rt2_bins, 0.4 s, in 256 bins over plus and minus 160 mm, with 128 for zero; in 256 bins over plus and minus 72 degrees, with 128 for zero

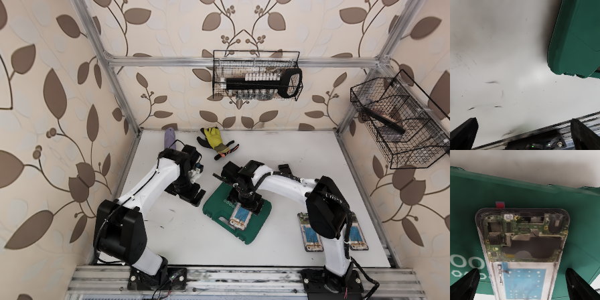R 247 -8 72, -1 0 -100, -46 -89 0, 90. L 250 217 139, 0 0 -100, -44 -90 0, 96. Camera -135 62 899, 63 1 -77, 1 -100 -1

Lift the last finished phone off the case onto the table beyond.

0 128 129 129 128 128 128 49 128 128 128 128 128 128 0
